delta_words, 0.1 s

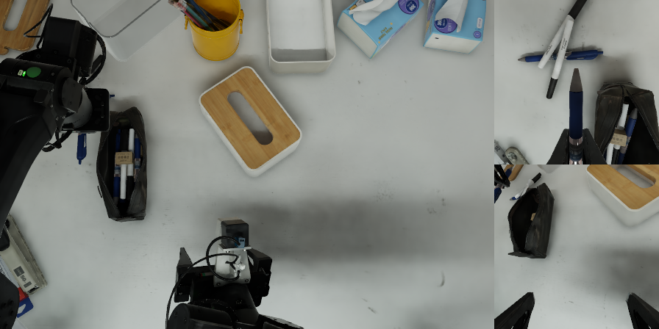R -35 743 36, -28 68 68, 95 28 11, 88. L -259 761 259, -16 97 18, 99 15 5, 10. Camera 868, 2 97 23, 100 -2 0

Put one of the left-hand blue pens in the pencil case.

R right 0 tipaway 0 open 1 L right 19 up 8 near 25 tipaway 3 ccw 2 tipleft 7 close 6
